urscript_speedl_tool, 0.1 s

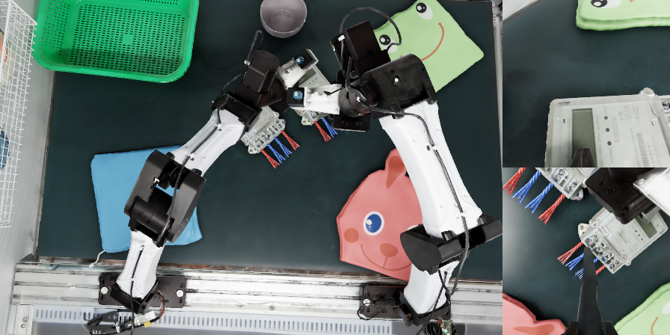R 170 735 219, -9 98 15, 8 -14 99, 18. L 114 877 331, 69 57 45, 54 1 -84, 0. Camera 940, 0 99 13, 100 0 0

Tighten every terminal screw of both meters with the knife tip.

speedl(in_tool([0.003, -0.005, -0.001, 0.00, 0.00, 0.00]), a=5) # right
rq_move(255) # right
speedl(in_tool([0.000, 0.000, 0.000, -0.04, 0.00, 0.03]), a=5) # left
rq_move(255) # left
